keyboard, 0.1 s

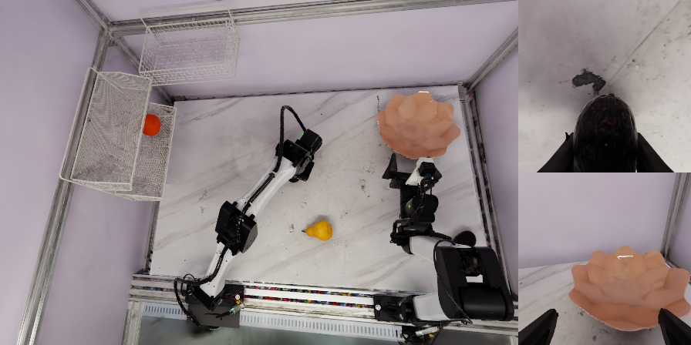R 322 854 273, 16 10 98, 98 6 -16, 93. L -23 944 284, -3 99 13, 90 8 -42, 47. Camera 977, -16 95 28, 99 16 0

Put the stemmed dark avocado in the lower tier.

L> a7 r13 i1 e2 j2 x45
